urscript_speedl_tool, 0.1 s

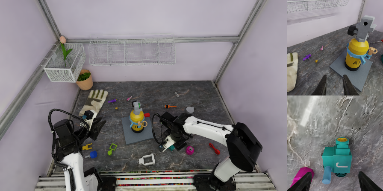R 175 814 313, 2 100 0, -58 1 82, 80. L -214 649 361, 56 30 77, 81 1 -59, 25. Camera 878, 0 77 63, 100 0 0

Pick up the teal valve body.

speedl(in_tool([-0.001, -0.001, 0.051, 0.00, 0.00, 0.00]), a=5) # right
rq_move(31) # right
speedl(in_tool([0.000, 0.000, 0.000, 0.00, 0.00, 0.00]), a=5) # left
rq_move(187) # left
